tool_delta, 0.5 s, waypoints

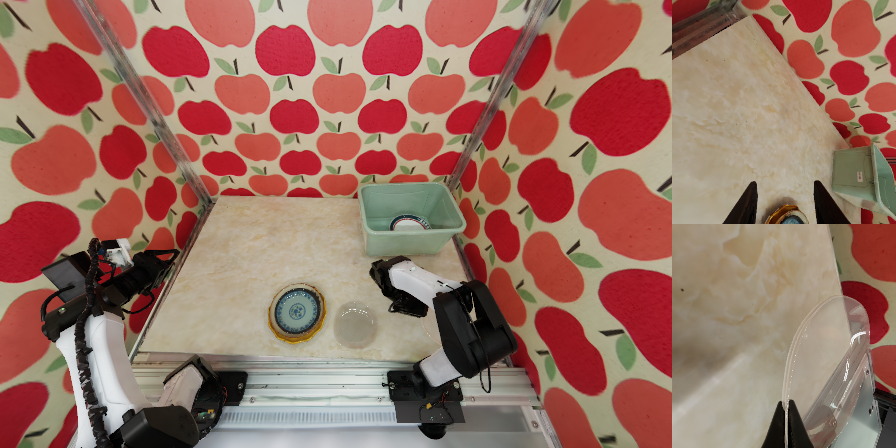R 276 728 238, 67 73 -11, 64 -65 -41, 4. L -439 527 315, 14 49 86, 60 -73 32, 40. Camera 793, 0 77 63, 100 0 0

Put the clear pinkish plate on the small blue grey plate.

R471433403515544450496 L500500500
